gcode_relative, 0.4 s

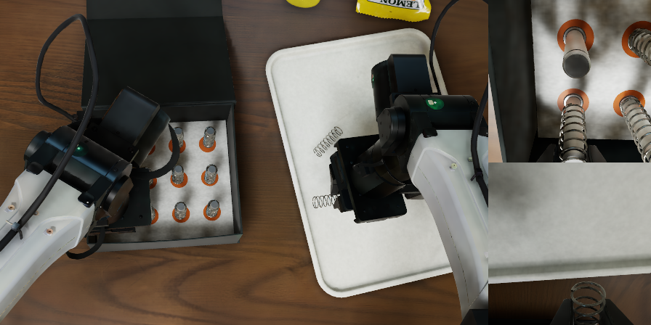R 312 -209 81, -10 18 -98, -98 -20 6, 14. L 289 81 85, 4 -1 -100, 9 -100 2, 14. Camera 158 1 872, 24 -10 -96, 0 -99 11

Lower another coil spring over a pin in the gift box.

T1 G91 G1 X18.7 Y68.2 Z41.0 A32.2 B7.0 C1.2 S0.0
T2 G91 G1 X0.0 Y0.3 Z-1.5 A0.0 B0.2 C0.0 S27.3
